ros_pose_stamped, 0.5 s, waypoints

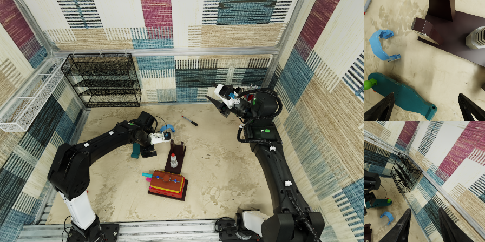R 363 -179 446, 67 74 4, 60 -57 56, 43. L 365 80 101, 29 -21 -94, -95 -15 -26, 93. Camera -122 -65 881, 63 0 -77, -3 -100 -2
right_pose: {position: {x: 0.3634, y: -0.1794, z: 0.4460}, orientation: {x: -0.522, y: -0.455, z: -0.717, w: 0.085}}
right_gripper: {position: 0.0432}
left_pose: {position: {x: 0.3652, y: 0.0798, z: 0.1007}, orientation: {x: -0.737, y: 0.652, z: -0.179, w: 0.018}}
left_gripper: {position: 0.0928}

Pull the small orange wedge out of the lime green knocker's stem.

right_pose: {position: {x: 0.3634, y: -0.1794, z: 0.4462}, orientation: {x: -0.522, y: -0.455, z: -0.717, w: 0.084}}
right_gripper: {position: 0.0428}
left_pose: {position: {x: 0.3950, y: 0.1342, z: 0.0734}, orientation: {x: -0.858, y: 0.422, z: -0.291, w: 0.024}}
